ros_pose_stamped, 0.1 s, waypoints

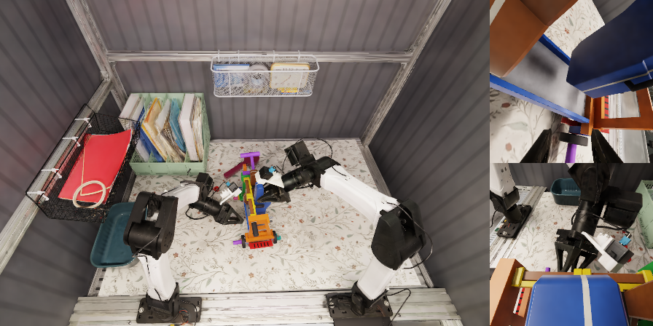R 298 8 215, -13 85 -51, 99 15 -1, 29. L 277 83 84, -20 -86 -48, -65 -25 71, 37. Camera -107 67 894, 63 -1 -78, -2 -100 0
right_pose: {position: {x: 0.2975, y: 0.0076, z: 0.2150}, orientation: {x: -0.570, y: -0.657, z: -0.318, w: 0.378}}
right_gripper: {position: 0.0288}
left_pose: {position: {x: 0.2771, y: 0.0828, z: 0.0835}, orientation: {x: 0.783, y: -0.354, z: 0.100, w: 0.501}}
left_gripper: {position: 0.0367}

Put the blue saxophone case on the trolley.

right_pose: {position: {x: 0.3078, y: 0.0086, z: 0.2000}, orientation: {x: -0.580, y: -0.657, z: -0.316, w: 0.363}}
right_gripper: {position: 0.0000}
left_pose: {position: {x: 0.2768, y: 0.0826, z: 0.0833}, orientation: {x: 0.783, y: -0.355, z: 0.100, w: 0.501}}
left_gripper: {position: 0.0368}
